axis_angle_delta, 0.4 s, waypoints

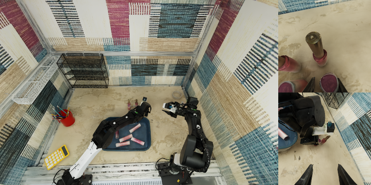R 336 -307 206, 64 64 -43, 75 -41 51, 44. L 458 -182 37, 72 -28 -64, -40 -92 -4, 36. Camera -116 -48 911, 65 -10 -75, -14 -99 2

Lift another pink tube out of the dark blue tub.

right position: 0.0 0.0 0.0; rotation: -0.27 0.43 0.86 0.3; gripper: 4.4
left position: -2.1 0.6 8.5; rotation: 0.12 -0.14 -0.98 5.7; gripper: 4.1
